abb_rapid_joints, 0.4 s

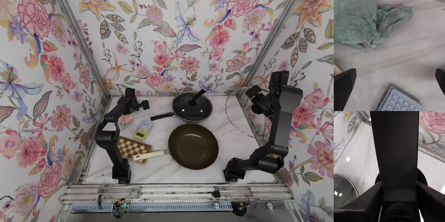R joints -19 74 106 -88 7 40, 235 -407 350, 49 -29 -82, -80 -53 -29, 28. L joints -4 98 70 -29 6 -16, 431 255 115, 54 -15 -83, 11 -96 24, 86. Camera -225 61 880, 64 -1 -77, -1 -100 -1
T_ROB_R: MoveAbsJ [-18.9,73.7,105.6,-87.9,6.6,39.7], vmax, fine, tool0;
T_ROB_R: g_MoveTo 28.5;
T_ROB_L: MoveAbsJ [-4.0,98.1,70.5,-28.6,6.3,-16.2], vmax, fine, tool0;
T_ROB_L: g_MoveTo 86.0;

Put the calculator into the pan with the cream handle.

T_ROB_R: g_MoveTo 0.4;
T_ROB_L: MoveAbsJ [-7.2,85.4,49.2,-18.9,8.3,2.9], vmax, fine, tool0;
